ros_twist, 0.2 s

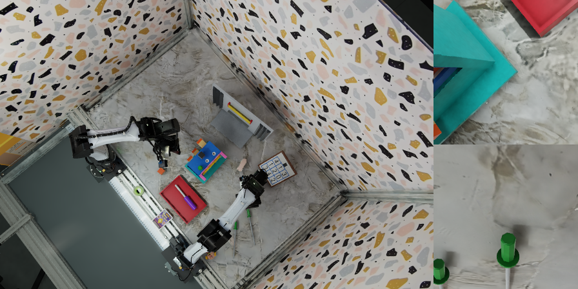R 359 -313 77, -21 -36 -91, 87 -50 -1, 35. L 258 90 138, 0 -53 -85, -79 53 -33, 45. Camera 289 -169 1508, 10 12 -99, 76 -65 0

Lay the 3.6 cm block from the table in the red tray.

right_twist: {linear: {x: 0.000, y: 0.000, z: 0.000}, angular: {x: 0.00, y: 0.00, z: 0.00}}
right_gripper: {position: 0.036}
left_twist: {linear: {x: -0.179, y: -0.043, z: -0.052}, angular: {x: 1.08, y: -0.70, z: -0.82}}
left_gripper: {position: 0.046}
